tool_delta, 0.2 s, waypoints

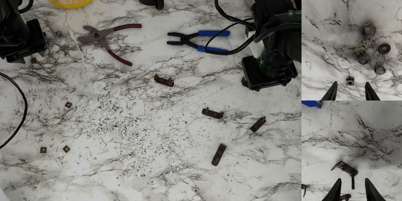R 239 825 347, 0 100 0, 98 0 21, 37. L -303 836 427, 0 100 -1, 93 0 37, 43. Camera 858, -1 94 35, 100 1 0

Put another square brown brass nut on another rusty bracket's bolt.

R500500500500500500501 L500500508500501500501
